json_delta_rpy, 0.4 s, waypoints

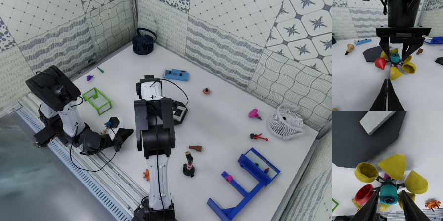R 254 -30 57, -1 0 -100, -27 -96 0, 44. L 177 24 58, 94 -27 -19, -27 -96 -1, 0. Camera -112 -423 856, 46 40 -79, 66 -75 0

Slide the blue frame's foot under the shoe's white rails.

{"right": {"position": {"x": 5.6, "y": -17.3, "z": 46.0}, "rotation": {"roll": -0.1, "pitch": 0.1, "yaw": 1.0}, "grip": 0.50}, "left": {"position": {"x": 0.0, "y": 0.0, "z": 0.2}, "rotation": {"roll": -0.1, "pitch": 0.0, "yaw": 0.0}}}
